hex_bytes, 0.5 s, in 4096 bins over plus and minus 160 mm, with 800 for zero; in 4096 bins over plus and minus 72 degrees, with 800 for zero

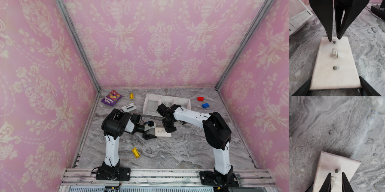R 142 849 407, -1 100 1, 27 1 -96, 16. L 55 879 408, 93 37 -7, -6 -2 -100, 70. Camera 897, -2 76 65, 100 3 0

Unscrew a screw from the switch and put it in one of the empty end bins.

80980786B7DF80F7FED498008008008008008007BF
